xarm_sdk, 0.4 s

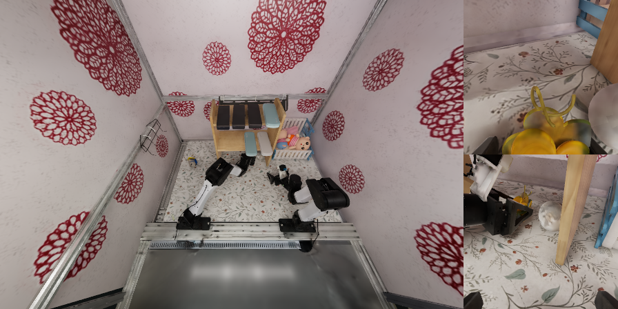R 322 -214 86, 86 43 -27, 45 -89 -1, 91. L 512 -60 32, 89 -31 -33, -34 -94 -1, 64. Camera -161 52 878, 63 3 -78, 2 -100 -2
right.set_servo_cartesian([321.7, -213.8, 86.3, -178.5, -74.0, 25.2])
right.set_gripper_position(850)
left.set_servo_cartesian([512.0, -59.6, 32.5, -177.5, -71.0, -21.9])
left.set_gripper_position(593)

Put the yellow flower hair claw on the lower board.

right.set_servo_cartesian([321.7, -213.8, 86.2, -178.5, -74.1, 25.2])
left.set_servo_cartesian([513.2, -60.7, 42.4, -179.5, -72.4, -19.6])
left.set_gripper_position(542)
